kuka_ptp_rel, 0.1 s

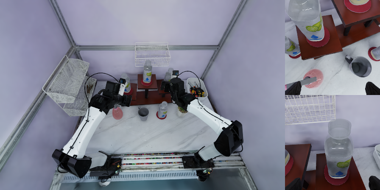R joints 30 88 76 -8 29 13, 449 -138 302, 95 -2 -32, -4 -100 -4, 91. L joints -22 75 85 -55 -1 -1, 329 176 294, 65 -25 -72, -35 -94 0, 91. Camera -117 74 883, 62 -2 -79, -3 -100 1

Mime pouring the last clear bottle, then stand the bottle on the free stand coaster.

R: PTP_REL {A1 0.01, A2 0.03, A3 0.06, A4 -0.03, A5 0.04, A6 -0.05}
R: GRIP(91.6)
L: GRIP(91.6)
